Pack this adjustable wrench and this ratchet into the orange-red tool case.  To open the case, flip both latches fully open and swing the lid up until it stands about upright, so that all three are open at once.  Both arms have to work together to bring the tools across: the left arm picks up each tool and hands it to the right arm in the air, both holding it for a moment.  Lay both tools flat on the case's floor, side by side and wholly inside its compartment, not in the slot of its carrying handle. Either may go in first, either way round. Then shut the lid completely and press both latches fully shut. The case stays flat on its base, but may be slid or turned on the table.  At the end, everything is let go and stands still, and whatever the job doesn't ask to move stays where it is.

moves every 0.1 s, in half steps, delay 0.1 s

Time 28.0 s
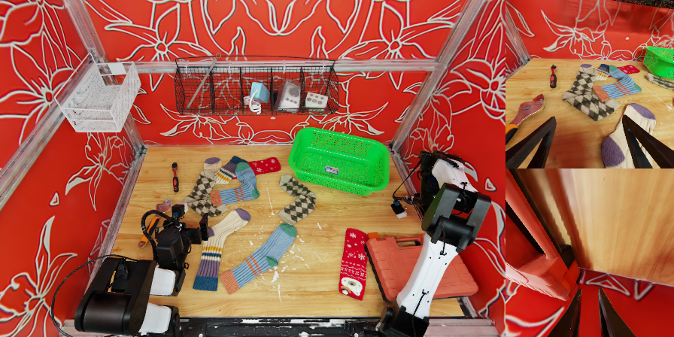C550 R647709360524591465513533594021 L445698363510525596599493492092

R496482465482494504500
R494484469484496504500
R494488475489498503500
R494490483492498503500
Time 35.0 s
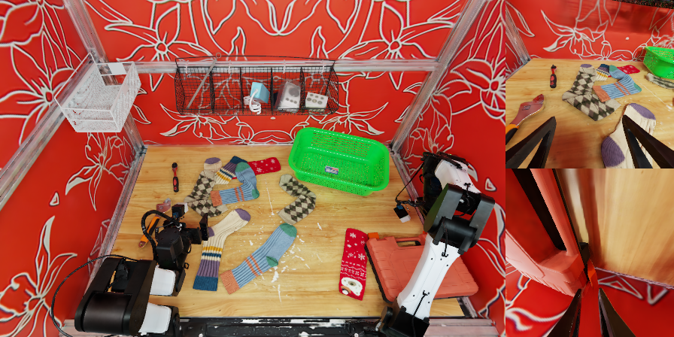C550 R647707355523588459511539591021 L445698363510525596599493492092

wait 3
R500510500
R500518500
R500524503
R500532503
R500538506
R499544510
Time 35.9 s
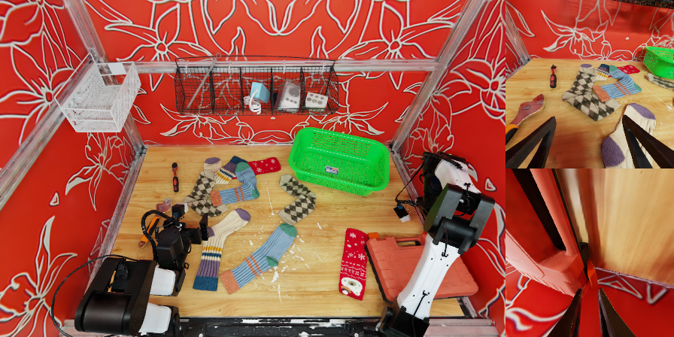C550 R647707355523588460511539591021 L445698363510525596599493492092

R499546516
R497550520
R499546518
R500540520
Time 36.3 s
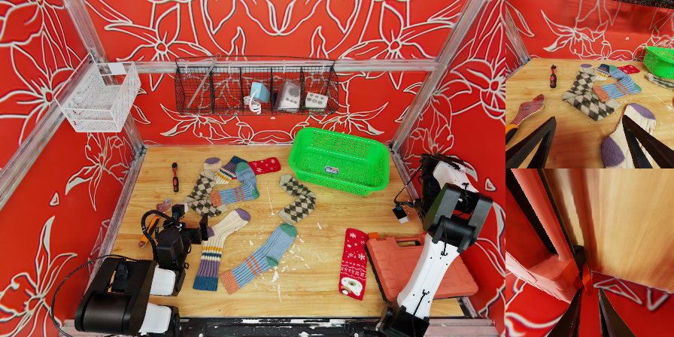C550 R647710356522588459511540591021 L445698363510525596599493492092

R499536521
R497536523
R496542521
R494544520
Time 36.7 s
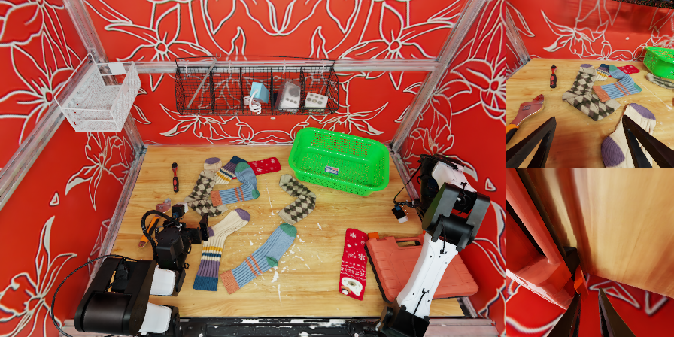C550 R648712357522588459511540591021 L445698363510525596599493492092

R494542517
R494538517
R494534517
R494534517
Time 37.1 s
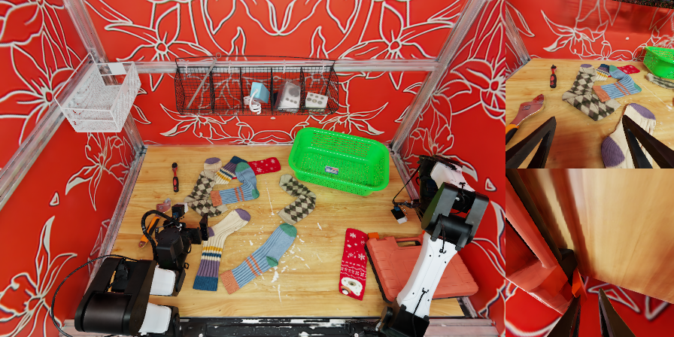C550 R648714357522588458511541591021 L445698363510525596599493492092

R494534517
R496530516
R499520513
R500510508
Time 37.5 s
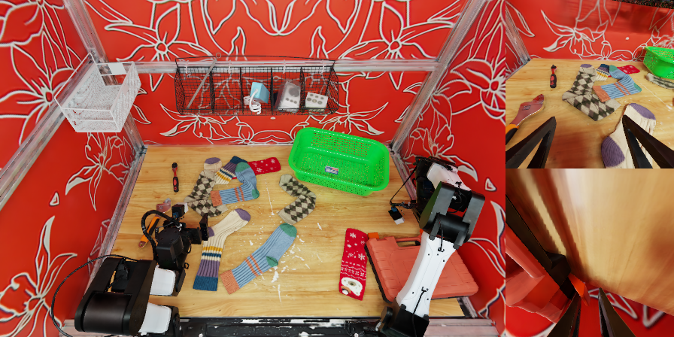C550 R647717358523588458511541591021 L445698363510525596599493492092

R500502503
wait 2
R492468503
R486434506
R480428503508512497500
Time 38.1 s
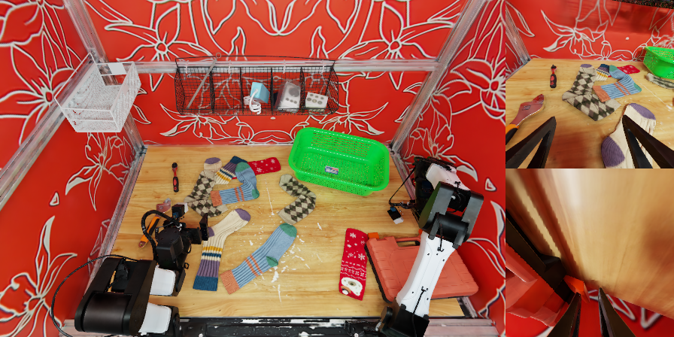C550 R647717360523588459512539591021 L445698363510525596599493492092

R476432487513522496500
R472442466516532496500
R473442462520536494500
R477442472527538490500
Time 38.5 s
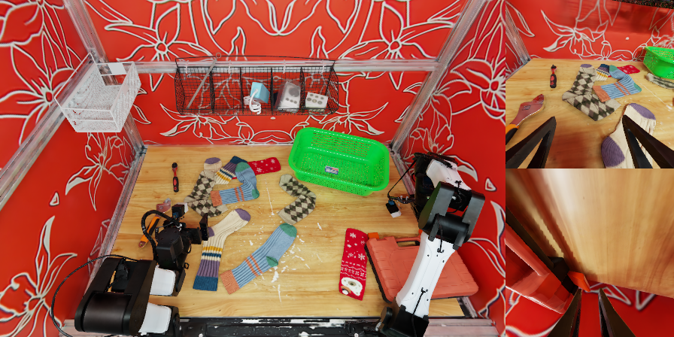C550 R644712361521591464522532592021 L445698363510525596599493492092

R480448477531540489500
R480454477533540487504
R480456480533540487500
R480456483533542487505
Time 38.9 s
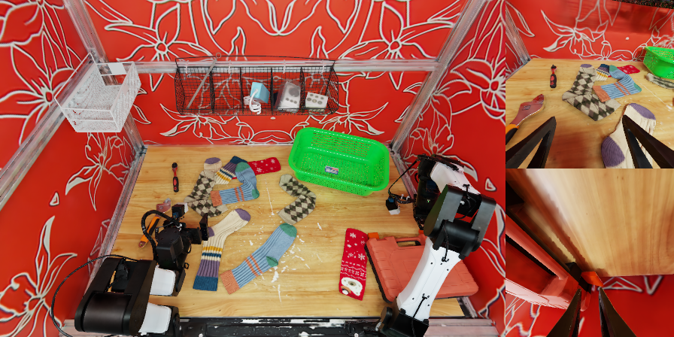C550 R640708357519594473540518590023 L445698363510525596599493492092

R480456486535542487500
R479458484535542487500
R479458484535540487500
R479458487535540487500
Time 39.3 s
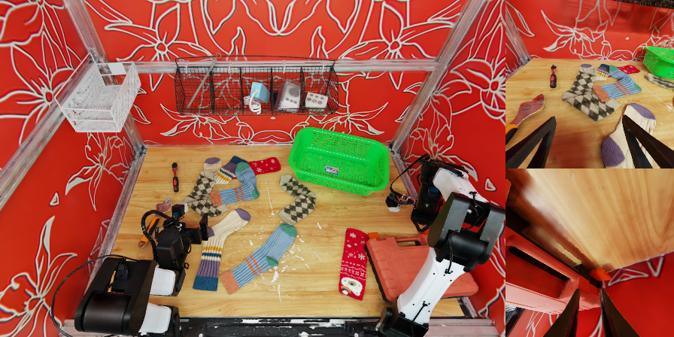C550 R636705355520596483558502582026 L445698363510525596599493492092

R480458489535540487500
R479460487534542486500
R480460486535542487500
R487468490537574489500
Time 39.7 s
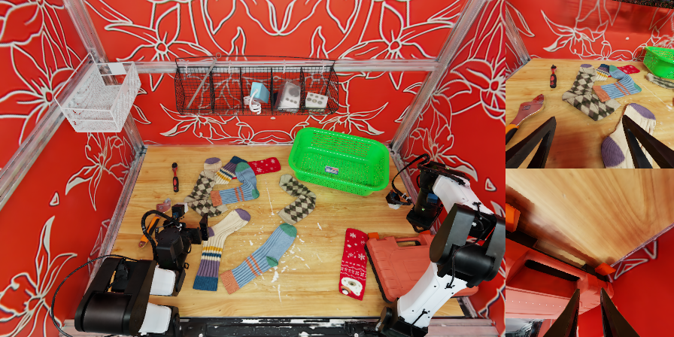C550 R632702353524597494572487569026 L445698363510525596599493492092

R497472494541608493500
R504478499544634496500
R504482496545648497500
R503482492547654499500
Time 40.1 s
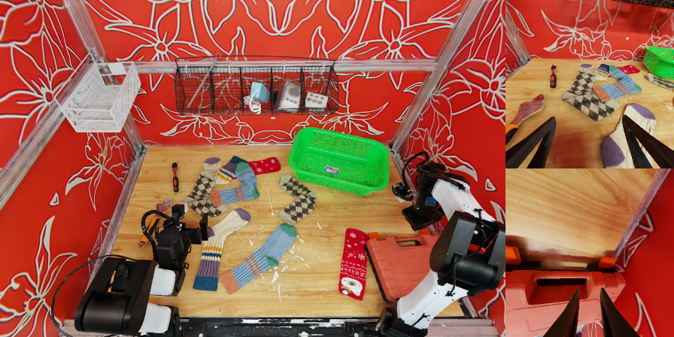C550 R631700353526597499594475524026 L445698363510525596599493492092

R503482492547658499500
R503482492547660499500
R503482492547662499500
R503480492547662499500
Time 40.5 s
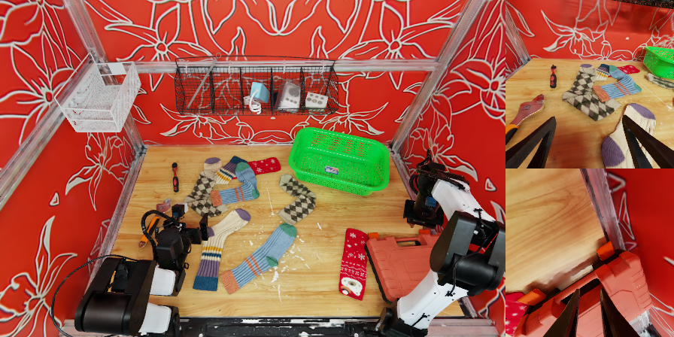C550 R631700353525597500584478450026 L445698363510525596599493492092

R503480492547662499500
R503488486537624497500
R503494480525584497500
R502498476516552496500
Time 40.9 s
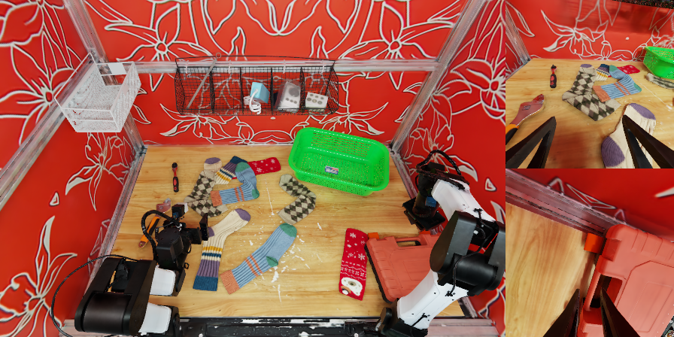C550 R630701353525597499531492405026 L445698363510525596599493492092

R504490482511530494500
R509486486511522494500
R509486486510518493500
R510490482510516493500
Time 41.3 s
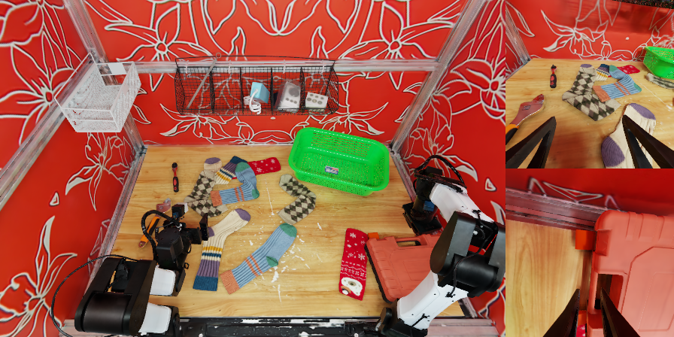C550 R629704351524597499515495401026 L445698363510525596599493492092

R509490480510516493500
R510486484507514493500
R510480490507510493500
R511478492507506493500
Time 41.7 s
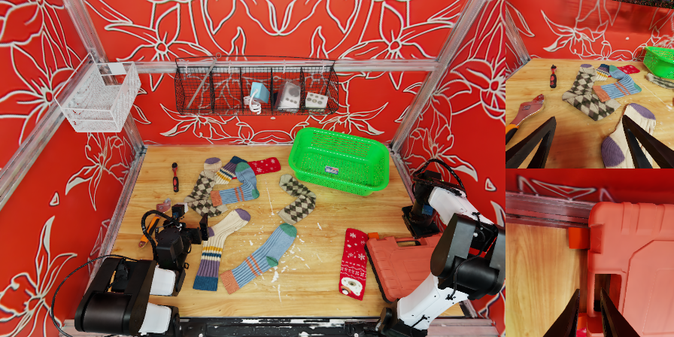C550 R629706349524597499510497401026 L445698363510525596599493492092

R513478490504504493500
R511478489504504493500
R510478490504504493500
R510482490503504494500
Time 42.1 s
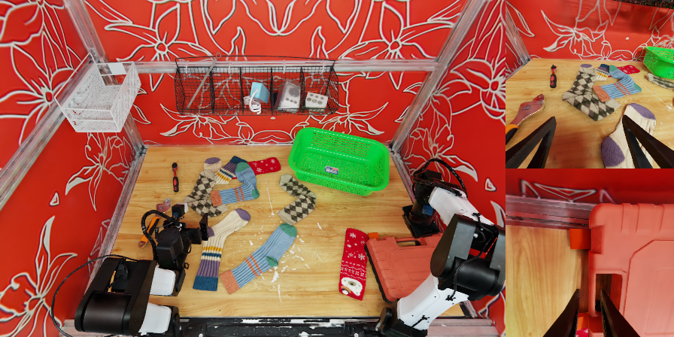C550 R629705350525597501509498400026 L445698363510525596599493492092

R510490490
R507498490
R506500492
R503500494
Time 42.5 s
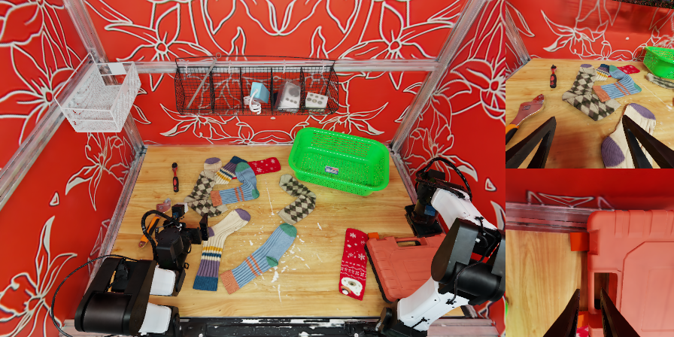C550 R630703349526596502507500400026 L445698363510525596599493492092

R501500496
hold
hold
hold
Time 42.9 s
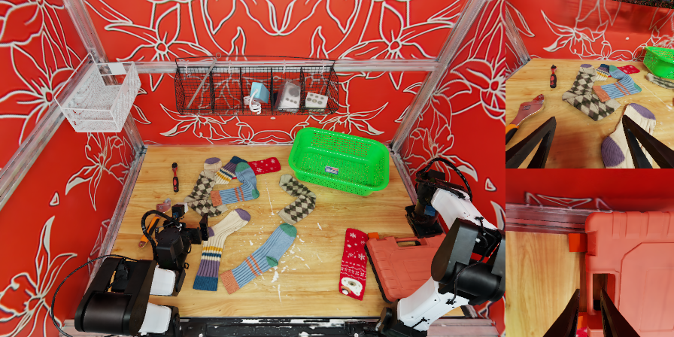C550 R630703348527596501507499400026 L445698363510525596599493492092

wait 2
R497514500
R497526500
R499526501
R500524508
R501522513
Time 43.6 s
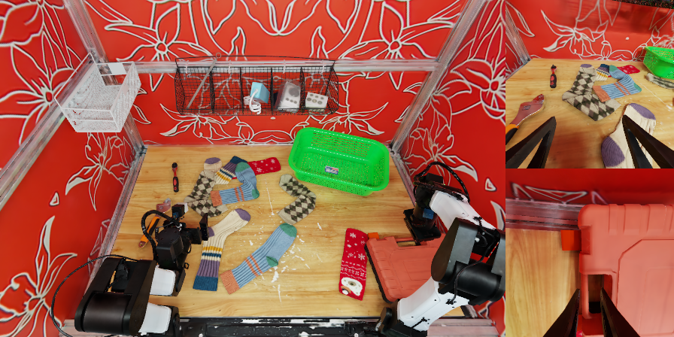C550 R629706347526596499507497400026 L445698363510525596599493492092

R501526513
R500526511
R500526514
R500528511
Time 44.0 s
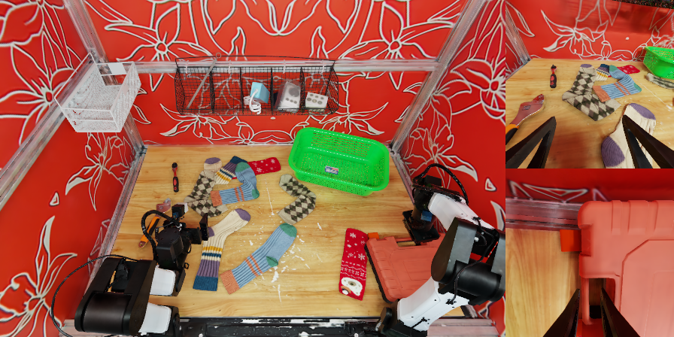C550 R630708347527596500507498400026 L445698363510525596599493492092

R500530511
R501526510
R500520511
R501516510500498500495
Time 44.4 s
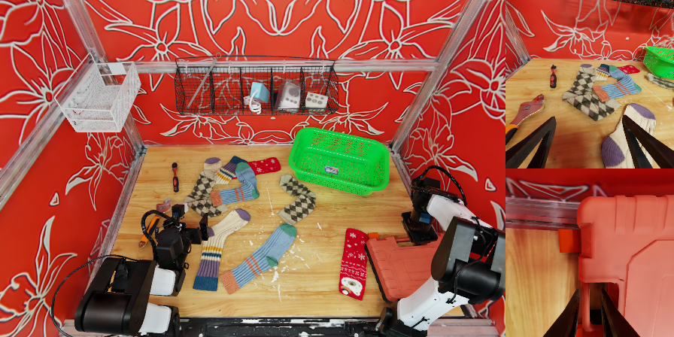C550 R630710347527596501507499400026 L445698363510525596599493492092

R500514508500498500495
R499514507500498500495
R499514507499498501495
R500514506499498501495
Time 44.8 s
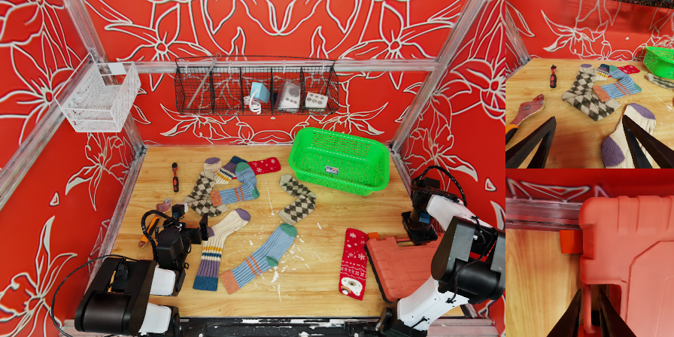C550 R630710347527596502507500400021 L445698363510525596599493492092

R500510503499498501495
R499504501500498500495
R497500500500500500495
R499500499499500501495
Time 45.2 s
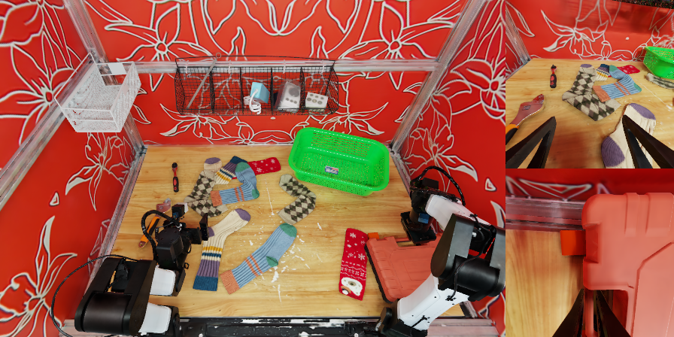C550 R630712348527596502507500400014 L445698363510525596599493492092

R497500497499500501495
R497500497497500500495
R499500496
R497500497
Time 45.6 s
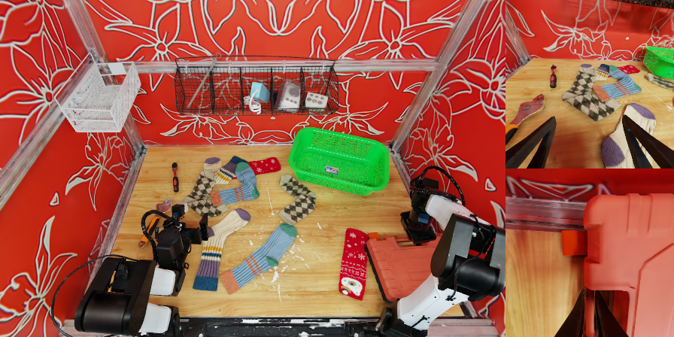C550 R630712348527596502507500400012 L445698363510525596599493492092

R497500497499500501508
R499500496
R499500496
R499500496
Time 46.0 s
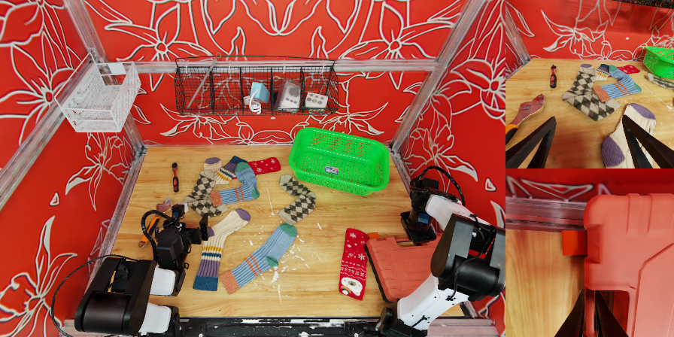C550 R630712348527596502507500400012 L445698363510525596599493492092

R497500497
R497500497
R499500496
R499500496
R497500497
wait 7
R499486499508500500500
R500474497516500501500
R499458496528500503500
R500444500540500503500
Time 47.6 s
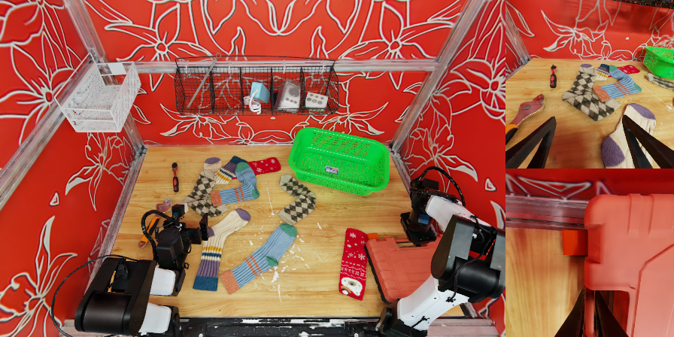C550 R629711347526596503507501400012 L445698363510525596599493492092

R506430503551500500500
R510422510558498499500
R511420511562496497500
R511420514565494497500
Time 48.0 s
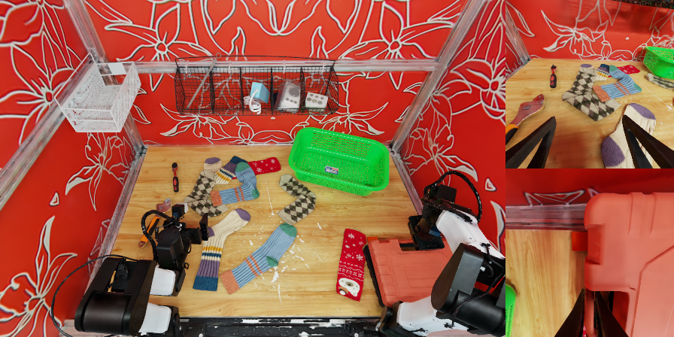C550 R628703342524595519504519402012 L445698363510525596599493492092

R511422511565494497500
R510422510565494497500
R510422507566492496500
R511420506566492496500
